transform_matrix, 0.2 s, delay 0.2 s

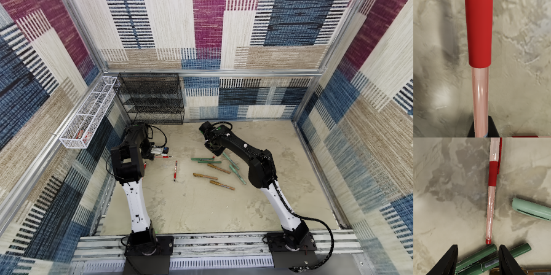R 457 2 64, 33 -3 -94, -63 -75 -20, 42. L 442 373 21, -1 -3 -100, -100 1 1, 7. Camera -119 58 888, 63 -1 -78, -3 -100 -1
right matrix: 0.702 -0.629 0.334 0.457 -0.658 -0.752 -0.032 0.002 0.272 -0.197 -0.942 0.064; gripper: 0.042
left matrix: -0.013 -1.000 -0.006 0.442 -0.999 0.013 -0.030 0.373 0.030 0.006 -1.000 0.021; gripper: 0.007

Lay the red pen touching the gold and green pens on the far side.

right matrix: 0.699 -0.645 0.309 0.454 -0.660 -0.748 -0.068 -0.005 0.276 -0.157 -0.948 0.051
left matrix: -0.010 -1.000 -0.010 0.441 -1.000 0.011 -0.027 0.376 0.027 0.010 -1.000 0.021; gripper: 0.000
